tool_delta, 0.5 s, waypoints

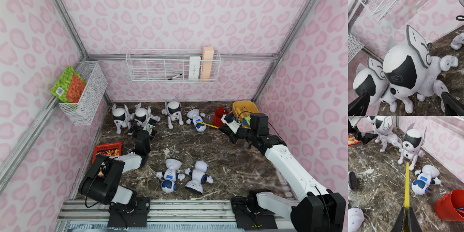R 237 654 427, -68 49 55, 57 -12 81, 6. L -197 723 504, -23 18 96, 78 62 7, 97. Camera 884, -1 79 62, 100 1 0

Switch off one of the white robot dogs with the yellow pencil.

R476456554541545445494 L500499499501500500500
